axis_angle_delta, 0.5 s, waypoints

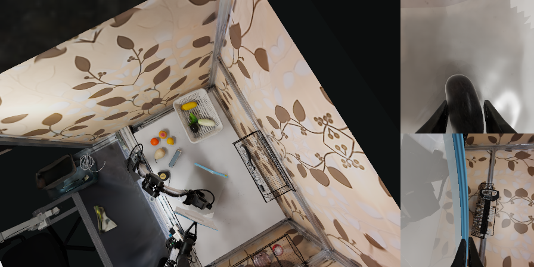R 209 -159 349, 76 60 -24, 18 16 97, 3. L 262 -126 22, 10 -38 -92, -86 -49 12, 45. Camera 421 165 1404, 5 9 -99, 87 -49 0

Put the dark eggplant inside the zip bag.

right position: 0.1 -0.2 0.1; rotation: 0.05 -0.01 -1.00 1.3; gripper: 0.0
left position: 0.8 -0.6 0.9; rotation: -0.61 -0.78 0.12 2.5; gripper: 4.5
